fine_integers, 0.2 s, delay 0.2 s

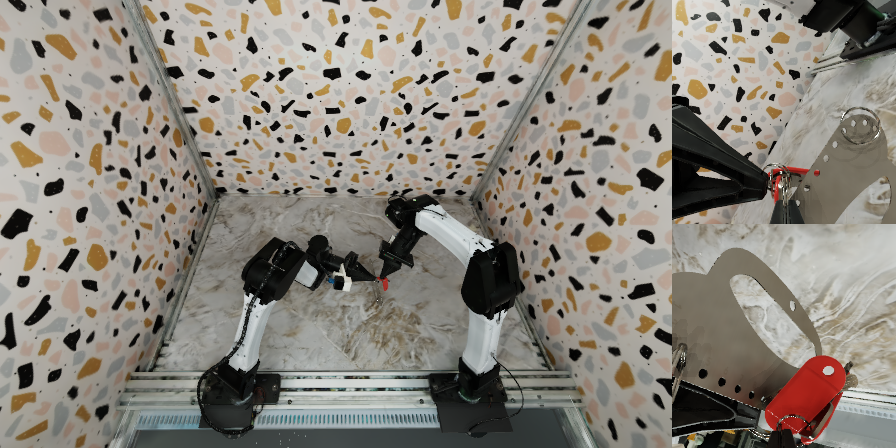R 274 -86 146, -34 40 -85, -34 -90 -28, 2. L 272 -53 127, -41 -91 1, -51 22 -83, 2. Camera -144 77 874, 64 -3 -76, -1 -100 3
27402,-8624,14648,-26927,4001,5781,156,27248,-5277,12672,1455,-18162,16145,160

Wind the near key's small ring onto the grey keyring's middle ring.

26518,-8471,14255,-26226,4036,7289,0,26935,-5339,12716,577,-18300,16274,0
